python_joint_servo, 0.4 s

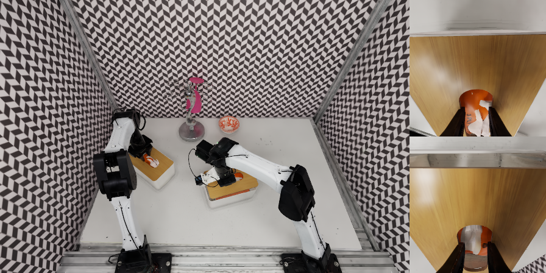R joints 51 123 113 -81 13 -54, 289 -7 116, 15 -16 -97, 96 27 11, 28. L joints 8 123 112 -79 5 -43, 410 353 104, -2 -9 -100, 78 -62 4, 28. Camera -118 69 890, 63 1 -77, 0 -100 -1
right.servo_j([0.891, 2.147, 1.973, -1.413, 0.226, -0.943])
right.gripper.move(0.028)
left.servo_j([0.146, 2.148, 1.950, -1.385, 0.081, -0.751])
left.gripper.move(0.028)

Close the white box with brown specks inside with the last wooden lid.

right.servo_j([0.898, 2.153, 1.978, -1.416, 0.226, -0.945])
right.gripper.move(0.037)
left.servo_j([0.151, 2.154, 1.946, -1.382, 0.063, -0.748])
left.gripper.move(0.037)
